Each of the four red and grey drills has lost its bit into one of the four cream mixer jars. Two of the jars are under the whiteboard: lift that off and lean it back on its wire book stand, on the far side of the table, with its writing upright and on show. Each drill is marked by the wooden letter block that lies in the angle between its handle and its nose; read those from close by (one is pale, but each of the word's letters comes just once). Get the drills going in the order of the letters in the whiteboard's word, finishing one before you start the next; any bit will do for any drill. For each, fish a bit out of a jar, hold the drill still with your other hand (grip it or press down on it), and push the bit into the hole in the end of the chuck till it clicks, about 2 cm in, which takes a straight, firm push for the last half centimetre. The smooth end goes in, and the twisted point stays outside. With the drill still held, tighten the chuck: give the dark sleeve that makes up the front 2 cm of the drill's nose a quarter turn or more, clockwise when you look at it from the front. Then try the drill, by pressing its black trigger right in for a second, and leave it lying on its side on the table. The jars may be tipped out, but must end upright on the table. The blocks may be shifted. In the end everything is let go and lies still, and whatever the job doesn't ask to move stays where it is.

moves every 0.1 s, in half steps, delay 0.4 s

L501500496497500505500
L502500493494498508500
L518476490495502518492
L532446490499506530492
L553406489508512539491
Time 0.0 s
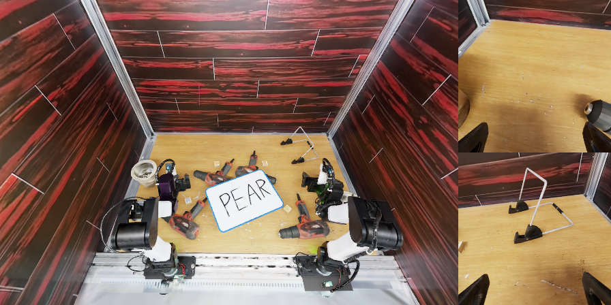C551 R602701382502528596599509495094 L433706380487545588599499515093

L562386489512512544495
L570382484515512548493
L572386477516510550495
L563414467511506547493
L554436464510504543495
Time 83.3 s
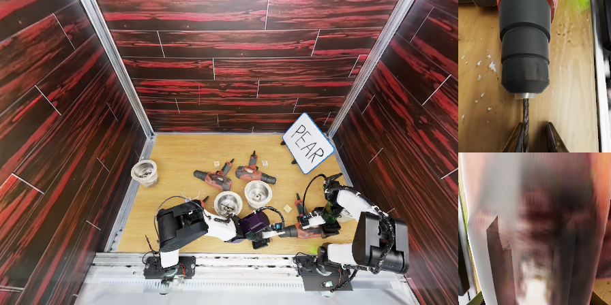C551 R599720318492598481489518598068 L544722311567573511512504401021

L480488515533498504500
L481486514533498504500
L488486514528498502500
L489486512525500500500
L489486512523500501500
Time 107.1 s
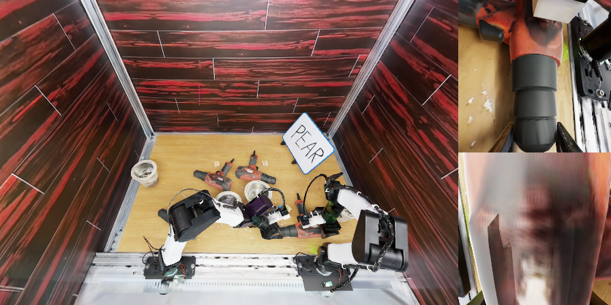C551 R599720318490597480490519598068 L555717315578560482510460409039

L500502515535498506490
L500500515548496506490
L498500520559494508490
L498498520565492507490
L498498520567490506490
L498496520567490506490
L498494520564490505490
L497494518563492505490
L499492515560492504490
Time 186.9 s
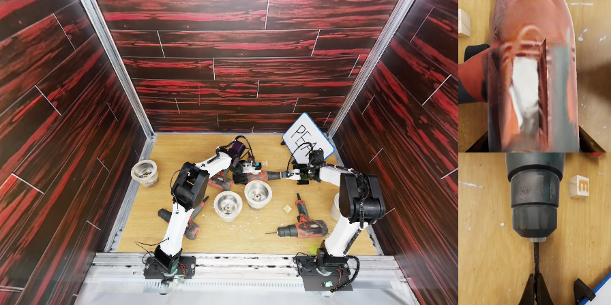C551 R578718389457578546498449586004 L521717384546588511503511401067

R491498497 L508500499
R491498497 L508500499
R491498497 L508500499
R491498497 L508500499
R491498497 L508500499
R491496497 L508500499
R492498496 L508500499
R492498496 L508500499
R492498496 L508500499
R493498498 L508500499
R493498498 L508500499
R493498498 L508500499
R496498499500498500497 L504502499499500498490
R500498500500500500497 L500504500
hold
L502504499
R501498502500500500517 L502504499
R501498502500500500517 L502504499
R503500501501502497513 L502504499
R539514511501514483500 L502504499
R555524514499518477500 L502504499
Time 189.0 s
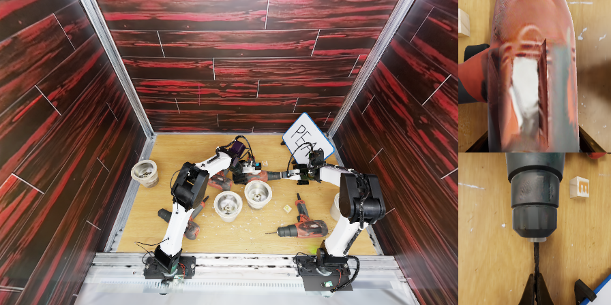C551 R578717389456577545498449586005 L521717384546588511503511401067

R553526515499518477500 L502504499
R550526511497518478500
R542528508495514478500 L502504499
R532528502490512480500 L502504499
R527526498486510481500 L502504499
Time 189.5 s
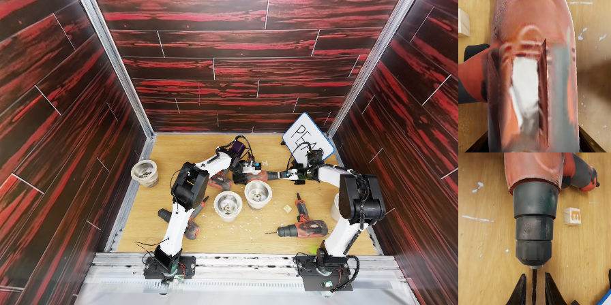C551 R571714387445572542497448585019 L521717384546588511503511401067

R523524499482508485500 L502504499
R520522502481508485500 L502504499
R519524500479506486500 L502504499
R518526496478506484500
R517526495476506485500 L502504499
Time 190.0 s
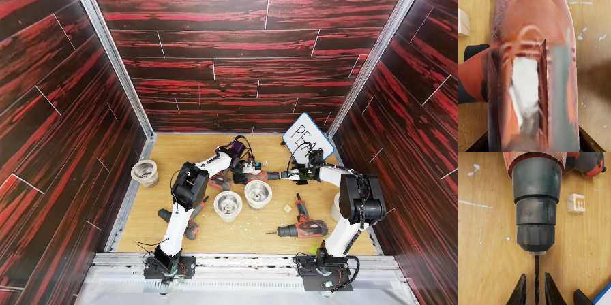C551 R574716387450575543498450586019 L521717384546588511503511401067

R517526493476506485500 L502504499
R517524493476506485500 L502504499
R516526491476506485500 L502504499
R514526491476504485500 L502504499
R512526490476504485500 L502504499
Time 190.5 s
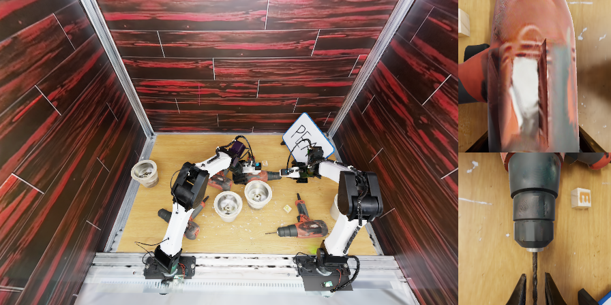C551 R575716388452580536498458591019 L521717384546588511503511401067

R512524490476502485500 L502504499
R511524488476502485500 L502504499
R511524488476502485500 L502504499
R511526488476502485500 L502504499
R510526486474502485500 L502504499
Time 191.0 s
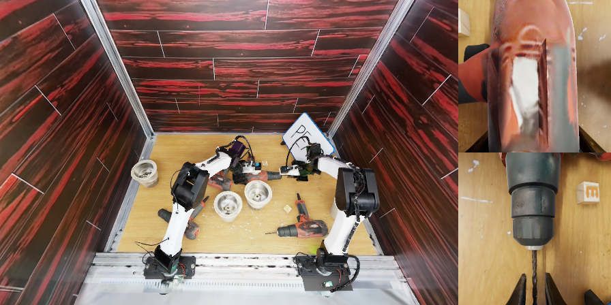C551 R576717388454584529498467594019 L521717384546588511503511401067

R510524486474502485500 L502504499
R512524486474502485500 L502504499
R512524484476502485500 L502504499
R512524484474502485500
R512524484474500485500 L502504499
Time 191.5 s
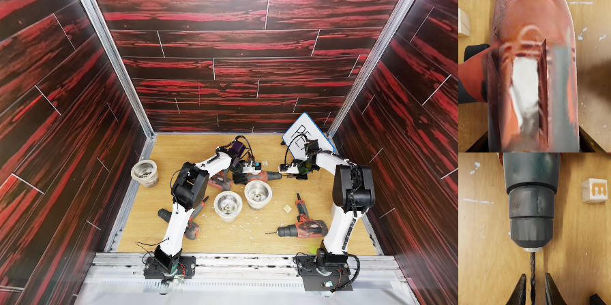C551 R576717388455586522498474597019 L521717384546588511503511401067

R510524484474500483500 L502504499
R511524482474500483500 L502504499
R510524480474500483500 L502504499
R512524479474500483500 L502504499
R512524479474500483500 L502504499
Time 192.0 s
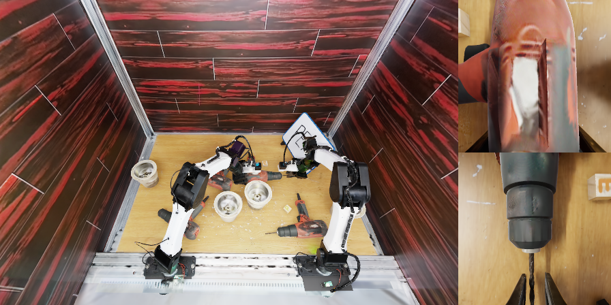C551 R575718389456589513499485599019 L521717384546588511503511401067

R512524477472498484500 L502504499
R512524477472498484500 L502504499
R512524477472498484500 L502504499
R512522477474498485500 L502504499
R510522480476498485500 L502504499
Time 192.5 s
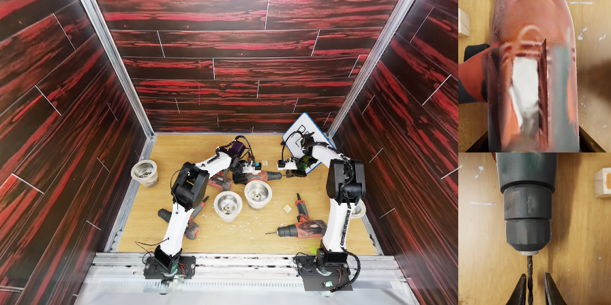C551 R575718389457590505499494600019 L521717384546588511503511401067

R509526482481498485500 L502504499
R508530487482498485500 L502504499
R508532485485496486500 L502504499
R507530483487496485500 L502504499
R511532482487496485500 L502504499
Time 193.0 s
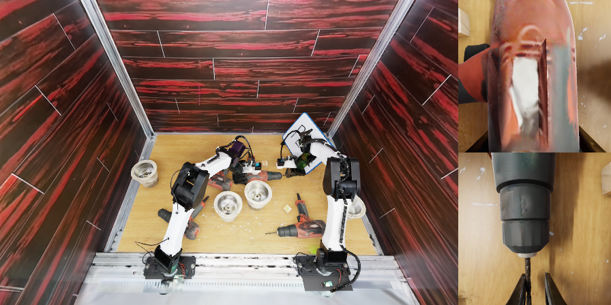C551 R575719389458591497499503600019 L521717384546588511503511401067

R513534481489496485500 L502504499
R515536481489496485500 L502504499
R515532482489496485500 L502504499
R515532481489496485500 L502504499
R514530483489496485500 L502504499
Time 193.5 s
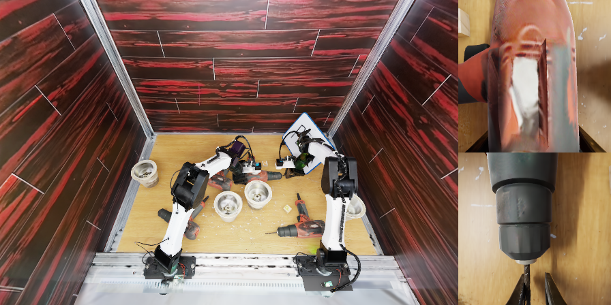C551 R575721388459591494499506600020 L521717384546588511503511401067

R514528483489496485500 L502504499
R513528481489496487480 L502504499
R512526484489496487480 L502504499
R511524488492496488494 L502504499
R511524496496498489500 L502504499
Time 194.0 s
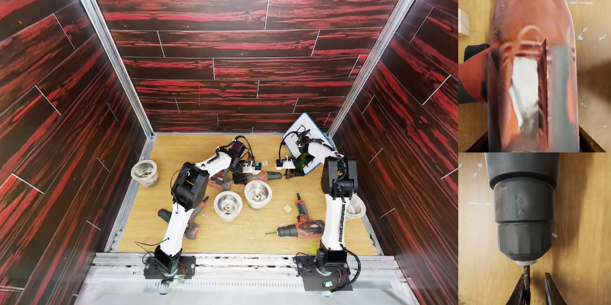C551 R575722388460591494499506600020 L521717384546588511503511401067

R510522497497498490500 L502504499
R510522497497498490500 L502504499
R510522497497498490498 L502504499
R510522497497498490498 L502504499
R510522497498498492498 L502504499
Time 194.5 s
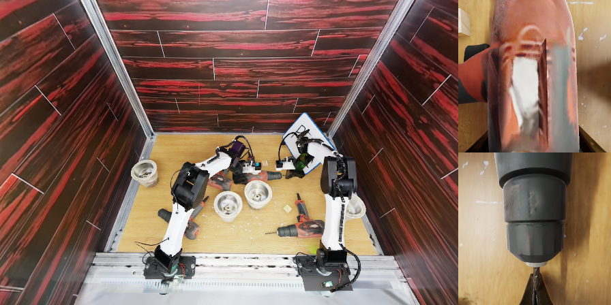C551 R575722386461592490499510599003 L521717384546588511503511401067

R510522497498498492498 L502504499
R510524497498498492498 L502504499
R510522497498498492498 L502504499
R510522497498498492498 L502504499
R510522497498498492498 L502504499
R510522497498498492498 L502504499
R510522497498498492498 L502504499
R510522497498498492498 L502504499
R510522497498498492498 L502504499
R510522497498498492498 L502504499
R504510499499500496498 L502504499
R500500500500500500498 L500504500
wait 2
R500500500500500500520 L502504499
R500500500500500500520 L500504500
R500498500500500500515
R498490501
R498490501
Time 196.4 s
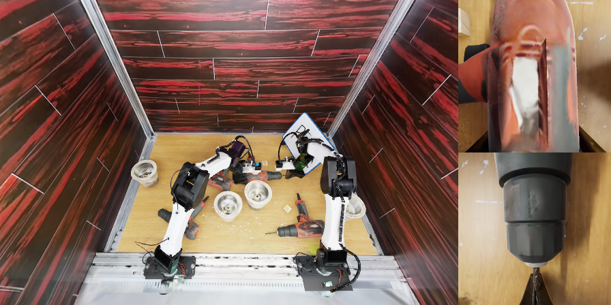C551 R575722386462592490498510599005 L521717384546588511503511401067

R498490501
R499492504505500503500
R499492509507500502500
R504492513513500502500
R508492518520500502500
R514490519526500502500
R517490520528500502500
R519488521530498501500
R524486524532498500500 L501504497
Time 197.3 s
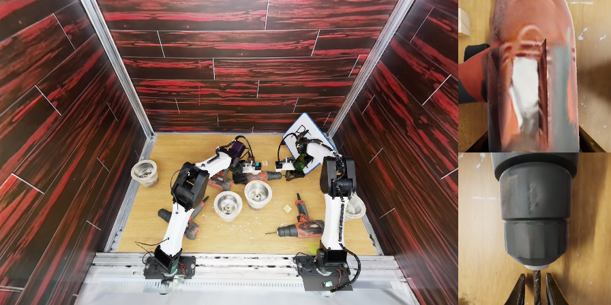C551 R576723386464593490498510600022 L521717384546588511503511401067

R531484526532500500500 L501504497
R536484526533500498500
R538482528533500498500 L500504500
R536482526534500495500 L499504498
R536482526534500495500 L501504497
